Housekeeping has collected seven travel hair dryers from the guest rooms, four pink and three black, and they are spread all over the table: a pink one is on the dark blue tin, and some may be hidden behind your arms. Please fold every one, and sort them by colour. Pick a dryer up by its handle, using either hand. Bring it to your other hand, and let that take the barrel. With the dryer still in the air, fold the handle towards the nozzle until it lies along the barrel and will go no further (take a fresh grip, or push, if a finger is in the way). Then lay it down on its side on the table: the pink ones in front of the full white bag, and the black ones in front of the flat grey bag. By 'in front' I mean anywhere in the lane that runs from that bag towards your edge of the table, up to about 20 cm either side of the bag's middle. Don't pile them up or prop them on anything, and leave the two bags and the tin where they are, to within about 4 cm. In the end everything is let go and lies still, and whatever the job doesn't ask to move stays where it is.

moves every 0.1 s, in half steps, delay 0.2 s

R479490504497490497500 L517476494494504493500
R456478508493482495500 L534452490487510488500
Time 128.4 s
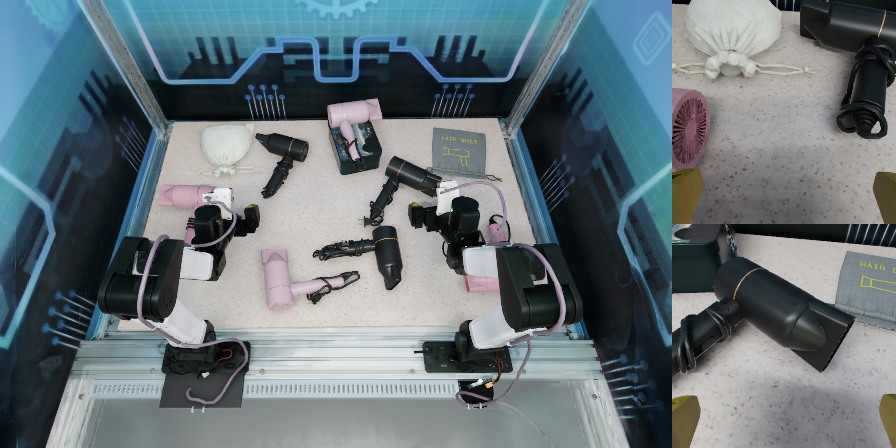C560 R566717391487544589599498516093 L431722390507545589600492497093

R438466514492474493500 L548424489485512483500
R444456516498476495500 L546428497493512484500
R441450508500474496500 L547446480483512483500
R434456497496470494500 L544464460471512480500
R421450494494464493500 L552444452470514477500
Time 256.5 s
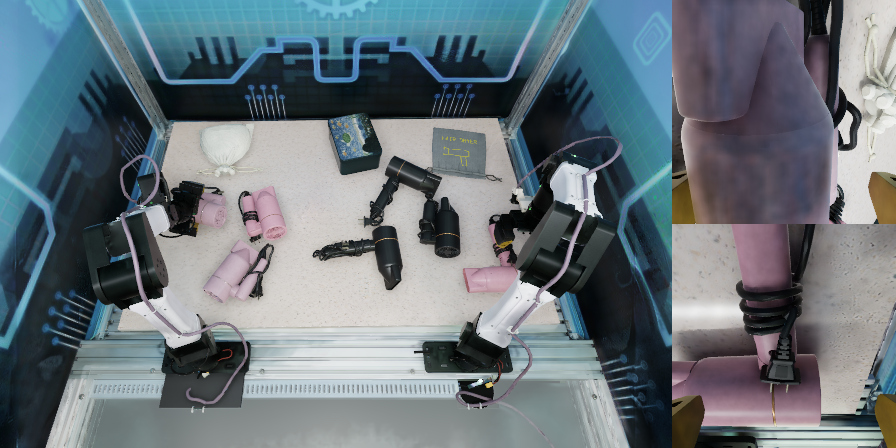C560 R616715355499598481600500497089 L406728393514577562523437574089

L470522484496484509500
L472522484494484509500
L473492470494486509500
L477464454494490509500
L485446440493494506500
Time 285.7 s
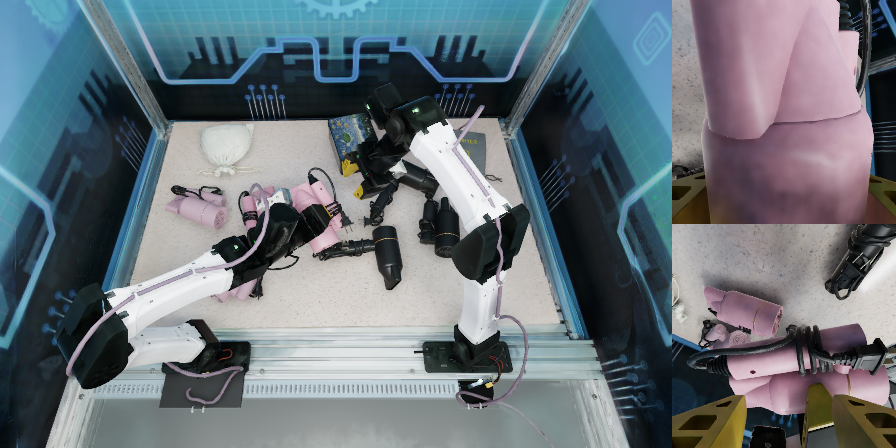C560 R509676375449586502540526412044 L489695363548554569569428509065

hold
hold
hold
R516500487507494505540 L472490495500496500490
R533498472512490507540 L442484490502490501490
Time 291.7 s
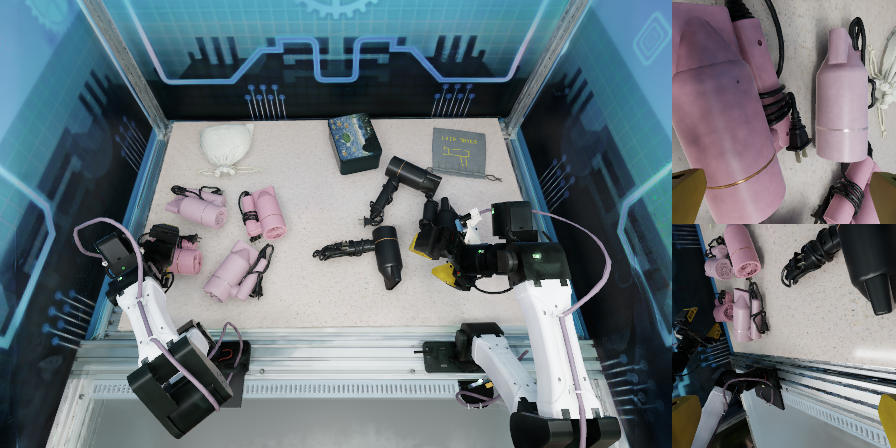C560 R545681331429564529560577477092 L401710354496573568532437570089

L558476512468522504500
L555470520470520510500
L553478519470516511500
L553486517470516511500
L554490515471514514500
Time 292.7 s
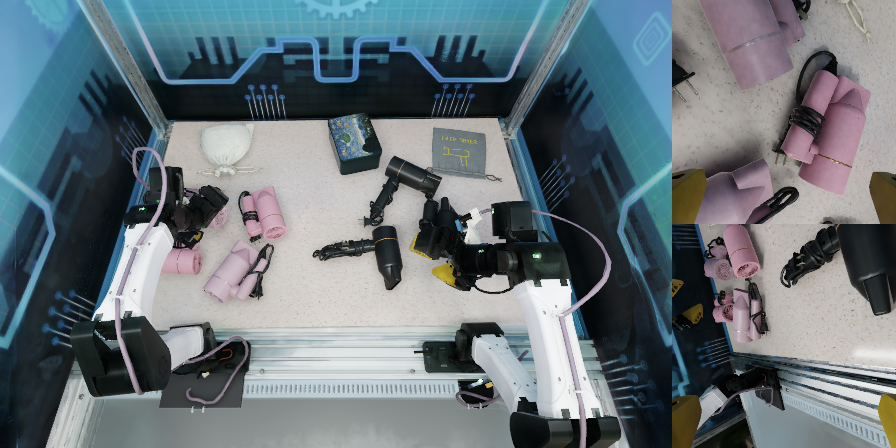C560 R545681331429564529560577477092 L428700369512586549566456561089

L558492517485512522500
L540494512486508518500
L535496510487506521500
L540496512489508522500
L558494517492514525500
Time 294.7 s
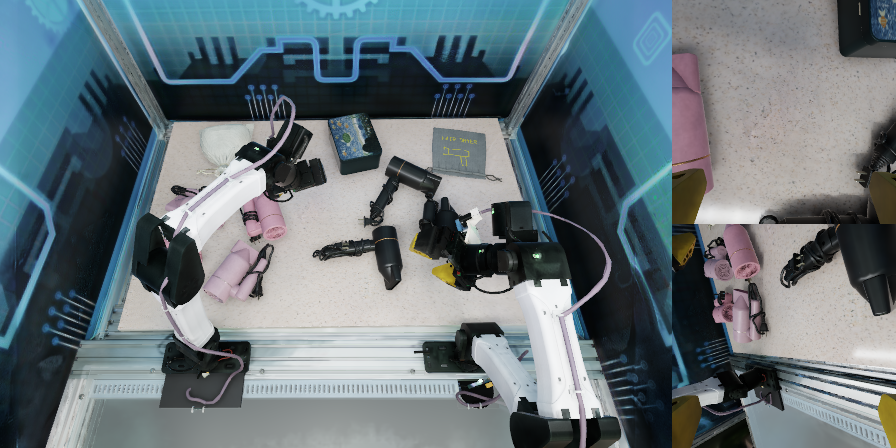C560 R545681331429564530560577477092 L481697390515588544596476515089

L566510533511522520500
L550512525510518519500
L550516526512518518500
L554516532514520519500
L570518541517524517500
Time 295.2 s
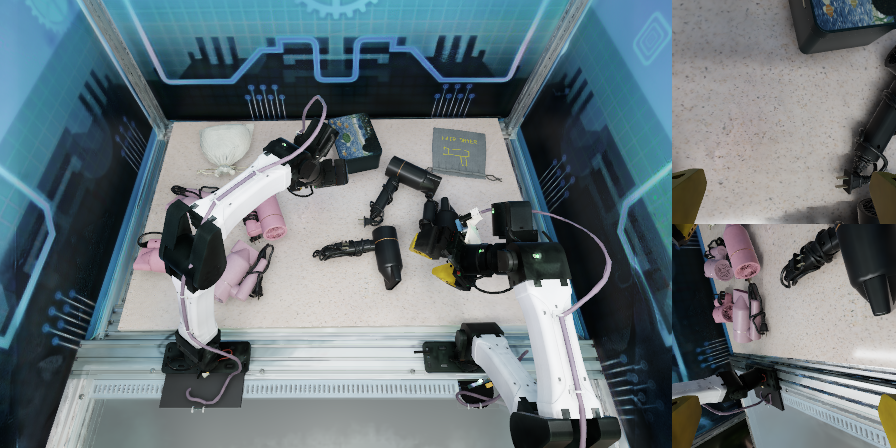C560 R545681331429564530560577477092 L493699395518587546598480499089

L556516531513520516500
L556520527513520516500
L559522526515520517500
L573526532517524516500
L558526521513518516500
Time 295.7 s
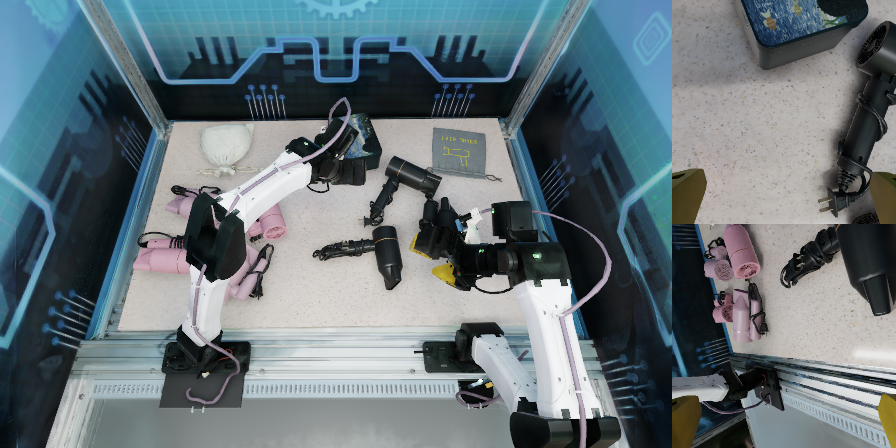C560 R545681331429564530560577477092 L505702402522584549597484482089

L557532519513520516500
L559532519515520517500
L569534521517522516500
L559532515514518514500
L549534507514516514500
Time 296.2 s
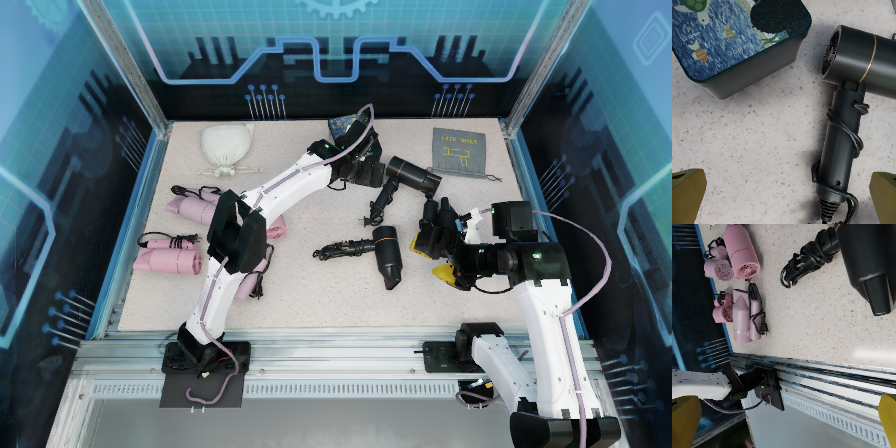C560 R545681331429564530560577477092 L519707406528582551593490465089

L539530505512512513500
L536528506513510512500
L535526505511508511500
L529526503511506511500
L525524503509504510500
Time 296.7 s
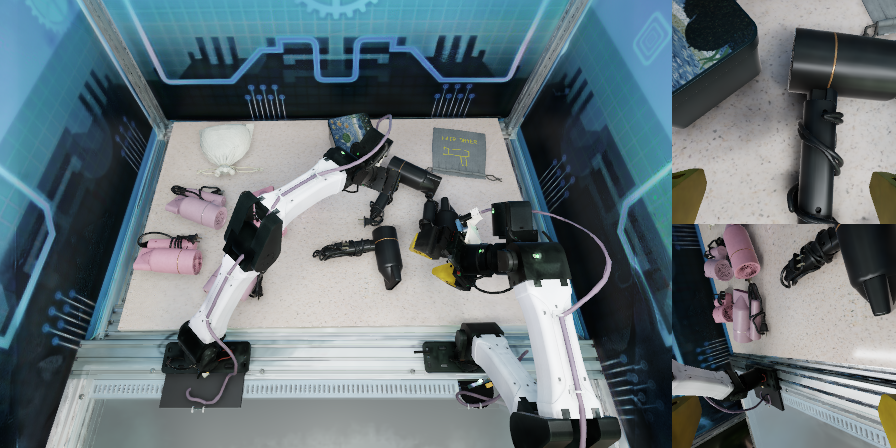C560 R545681331429564530560577477092 L528711407531580551589495454089

L520522504509502510500
L519520506509500510500
L517522505507500509500
L518522503507500509500
L513520501507500509500
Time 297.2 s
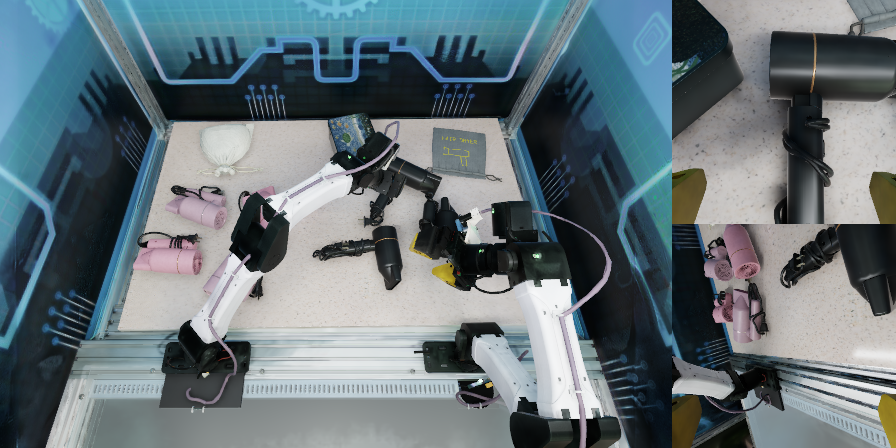C560 R545681331429564530560577477092 L532713408533579552586497449089

L508518501505498509500
L504516501505496509500
L502516501503496508500
L502516501503494508500
L502518501503494508500
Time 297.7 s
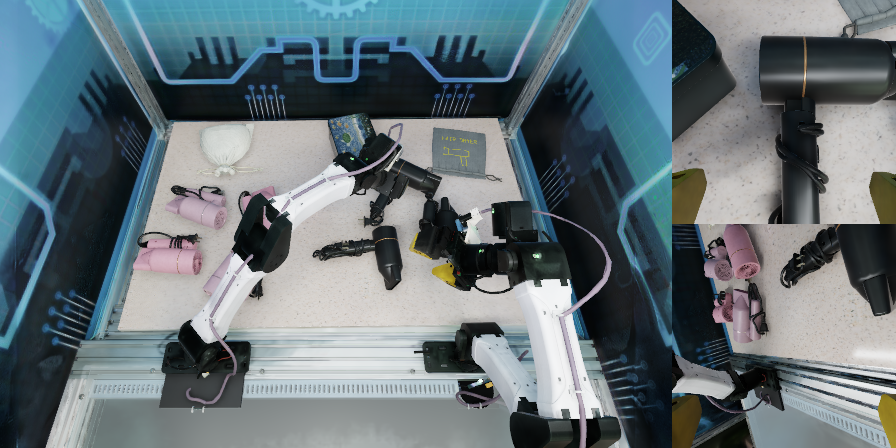C560 R545681331429564530560577477092 L533714408534578552585498448089

L501516498503496508500
L498512499502496505500
L496504500
L495500502
L497500501
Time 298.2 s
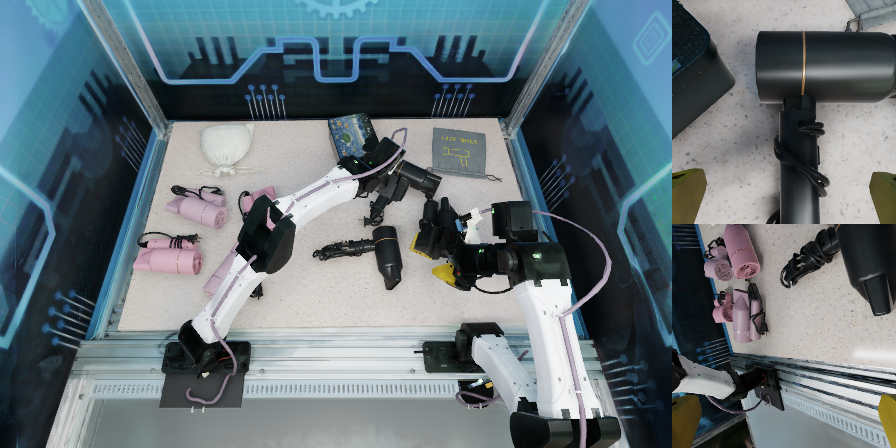C560 R545681331429564530560577477092 L534716408531578555586502449089

L498502499
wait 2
L507530499497500501500
L514554497
L519572497497502501500
L517568494
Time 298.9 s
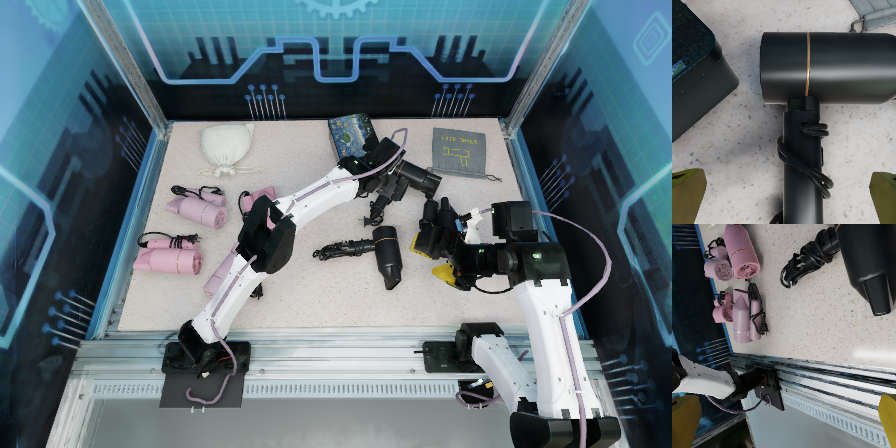C560 R545681331429564530560577477092 L534718408530578555586503449089

L516558498
L514548503
L511542504
L511536504
L510524506
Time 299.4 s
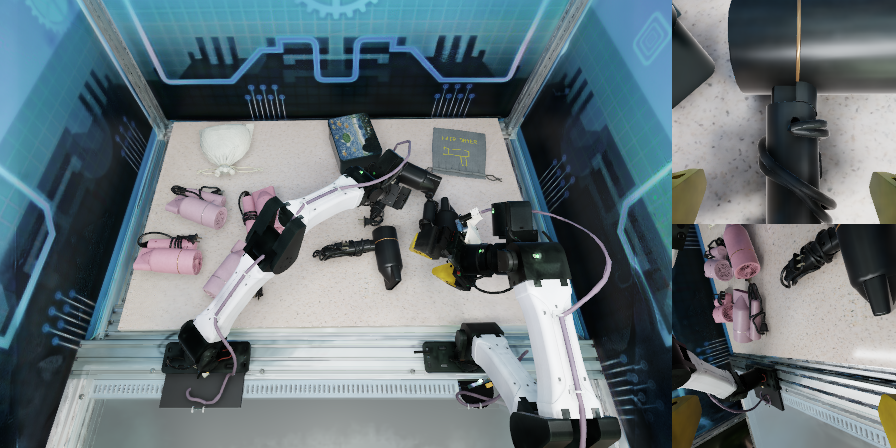C560 R545681331429564530560577477092 L536729408529579554586503448089

L509512504
L510506506
L512504507
L511510509
L511514509
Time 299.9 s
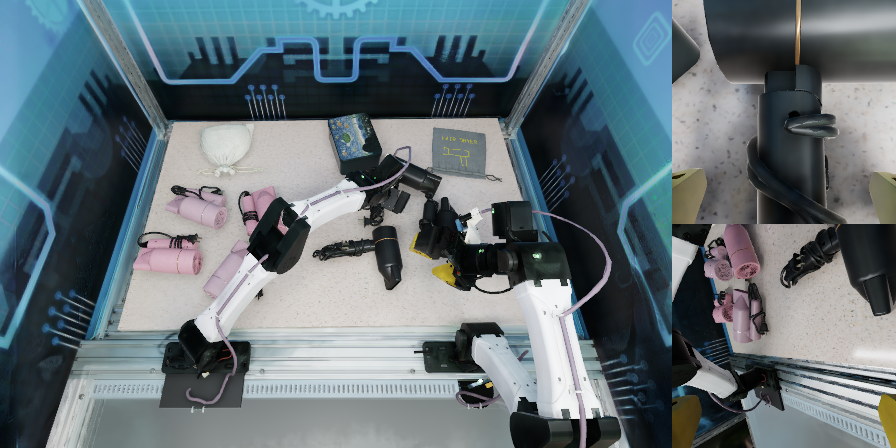C560 R545681331429564530560577477092 L537733409529579553586503448089

L508510507
L509502506
L507496505
L507494505
L507494505
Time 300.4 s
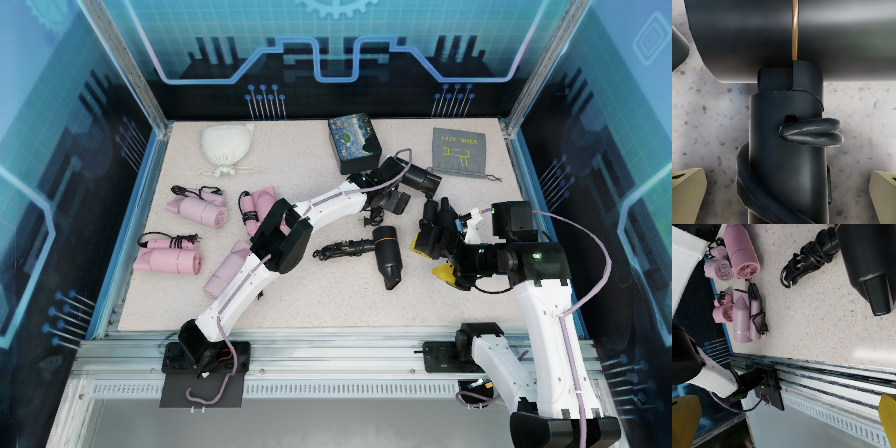C560 R545681331429564530560577477092 L538735409529579553586503448089

L507494505
L505496504
hold
hold
hold
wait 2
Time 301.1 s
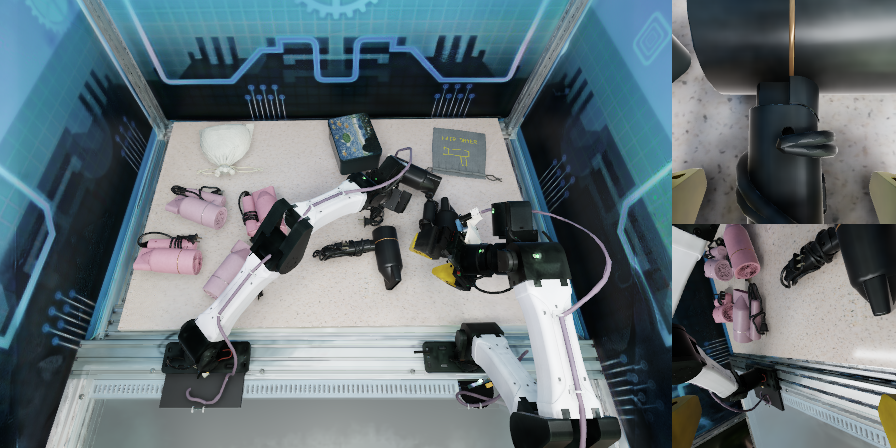C560 R545681331429564530560577477092 L538735410530579554586503449089

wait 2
L500500500498500499460
L500500500498502499460
L501500498498502499460
L501500498498502499460
L501500498500502500460
L501500498500502500467
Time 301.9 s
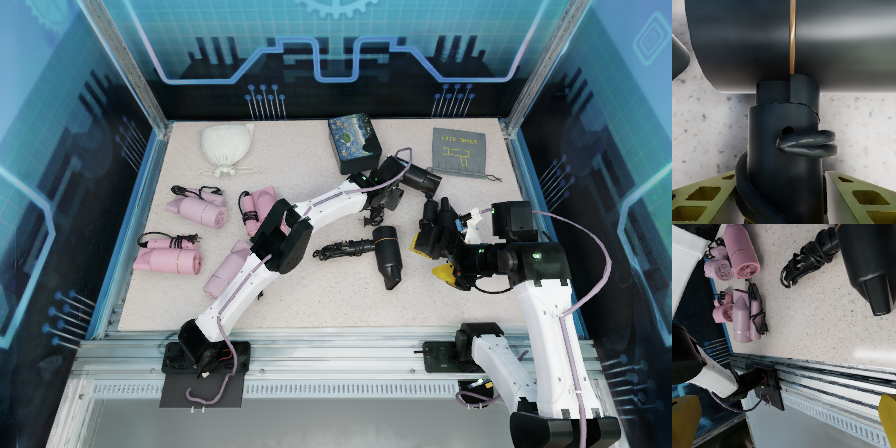C560 R545681331429564530560577477092 L538735410530579554586503449033

L501500498500502500467
L501500498500502500467
R519512501507500503500 L502474501503500497490
R536522502517502507500 L505448504505500493490
R529522497514500508500 L506418507509500489490
R504520480506488507500 L508390507512500486490
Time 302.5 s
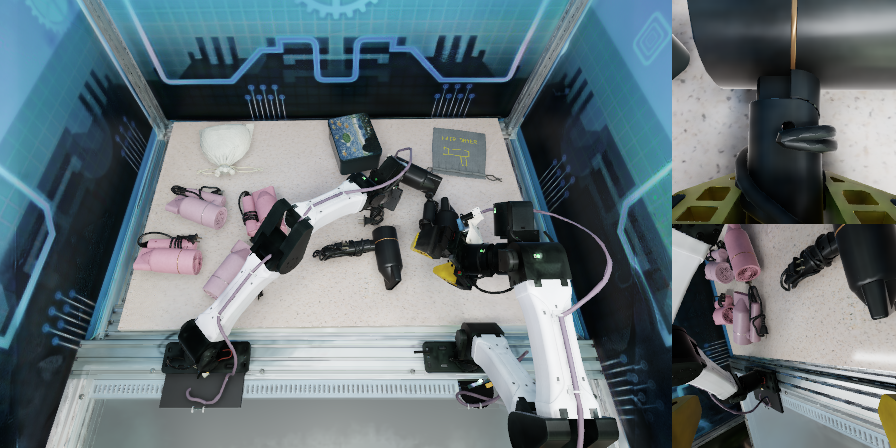C560 R549681334431563536559577478092 L538735410530579554586503449033

R484508474503482508500 L512362507516500483490
R485506479499488508500 L512362507516502483490
R486508481497492507500 L504336501515512484490
R488508482495494507500 L506338507517510483490
R491508486495496507500 L511340509518508481490
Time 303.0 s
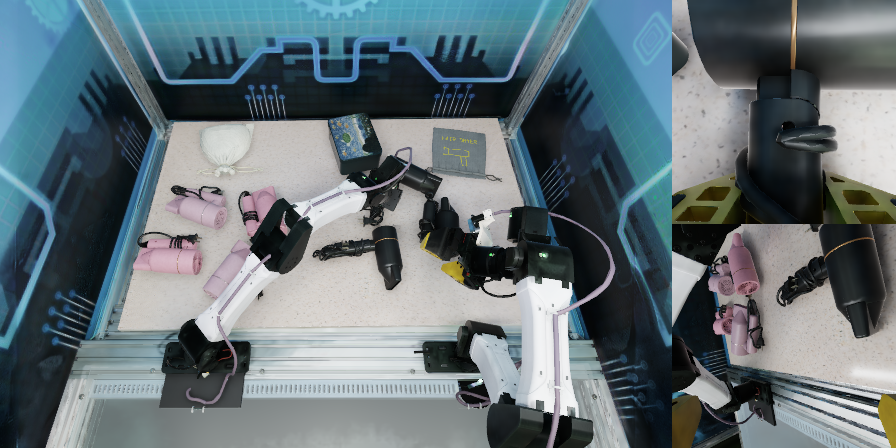C560 R551683333430561537559579483092 L538734409530580552585502447033

R494504489498496506500 L513352516521504480490
R496502494 L506334511520514482490
L506336511520514482490
L508336512521512480490
L516340515522508478490
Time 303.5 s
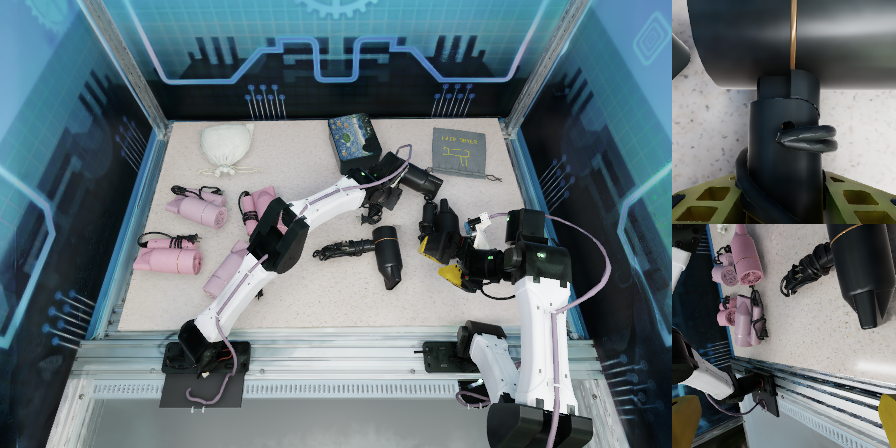C560 R549684331427559534557580483092 L536731407531582548582503443033

L518350514522506478490
L517360516522504478490
L511340511521510480490
L511344511518510481490
L509358514518506481490
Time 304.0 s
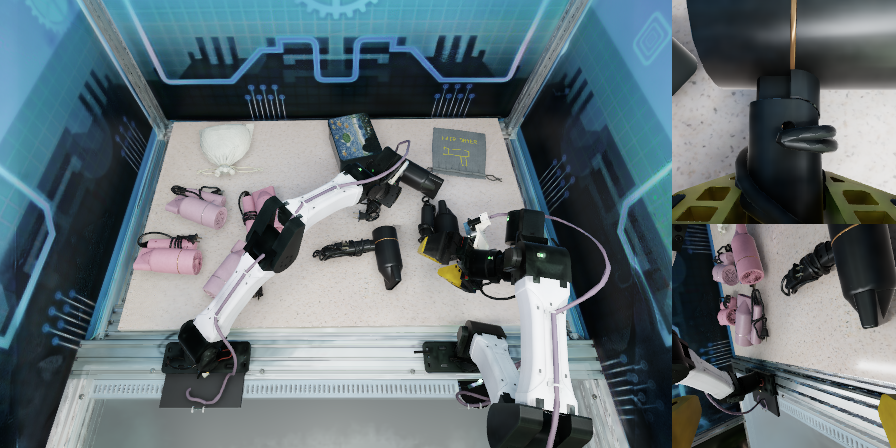C560 R549684331427559534557580483092 L537726407533581548580503440033

L495362507515512484490
L474366494513520490490
L465360484509528493490
L458356475509532493490
L458362466509536493490
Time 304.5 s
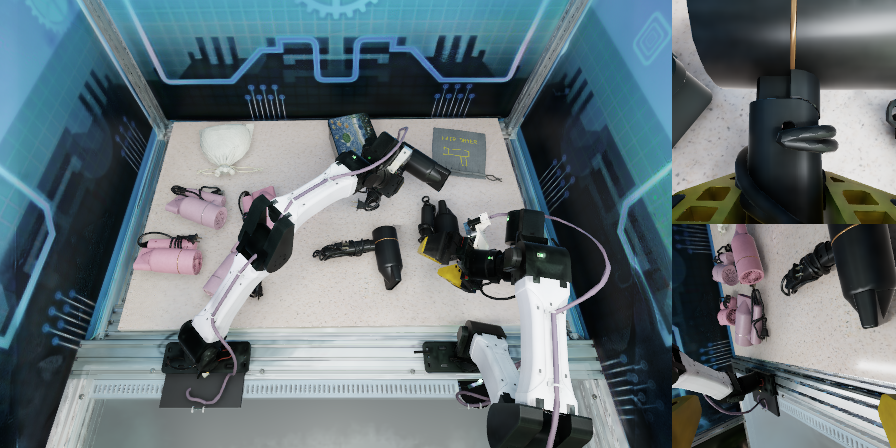C560 R549684331427559534557580483092 L536710406541579546573502432033

L461378458509536495490
L460398443506540496490
L460414432503544497490
L467434437501538498490
L471444428501542496490
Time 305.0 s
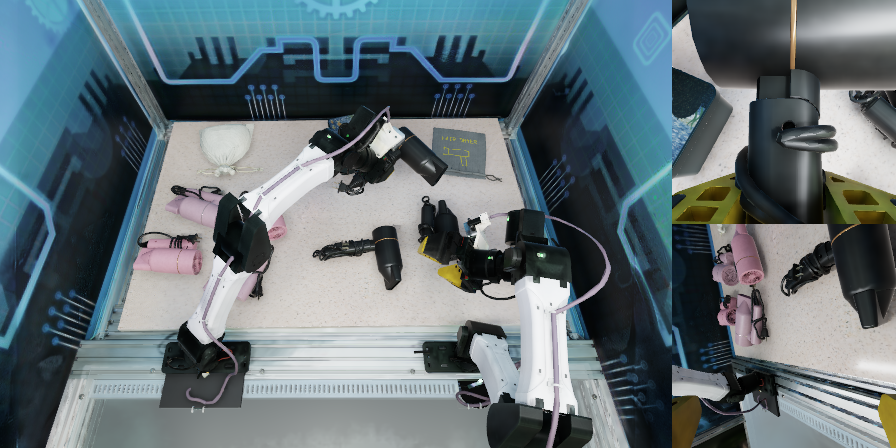C560 R549684331427559534557580483092 L528692400550577539557504418033

L470452419500546494490
L478462431500538494490
L484468427499540491490
L486478421499542491490
L486484428499536491490
